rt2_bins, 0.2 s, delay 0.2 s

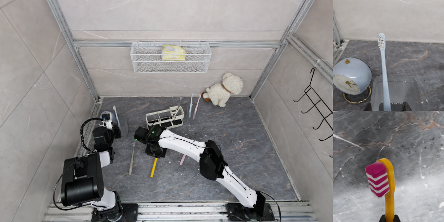R 270 123 50, 15 -2 -99, -25 -97 -2, 8. L 406 363 146, 96 1 -28, 2 -100 4, 26. Camera -122 86 885, 64 -1 -77, -1 -100 1

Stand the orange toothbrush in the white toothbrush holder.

0 142 124 144 127 110 135 255 117 120 122 127 146 128 184
